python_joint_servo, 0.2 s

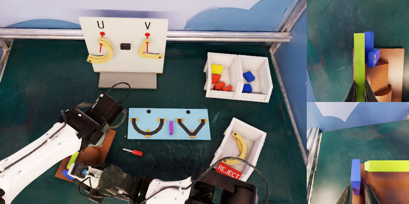R joints 71 116 54 41 -2 -1, 167 192 75, 28 88 -38, 95 -30 0, 22. L joints -36 93 67 -50 -29 -11, 312 174 112, 45 28 -85, -27 -86 -43, 13. Camera -2 -3 859, 48 -4 -88, -2 -100 3
right.servo_j([1.238, 2.024, 0.942, 0.716, -0.027, -0.014])
right.gripper.move(0.022)
left.servo_j([-0.625, 1.619, 1.164, -0.867, -0.503, -0.186])
left.gripper.move(0.013)

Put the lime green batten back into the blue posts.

right.servo_j([1.244, 2.025, 0.943, 0.725, -0.029, -0.018])
left.servo_j([-0.602, 1.602, 1.143, -0.830, -0.428, -0.173])
left.gripper.move(0.000)
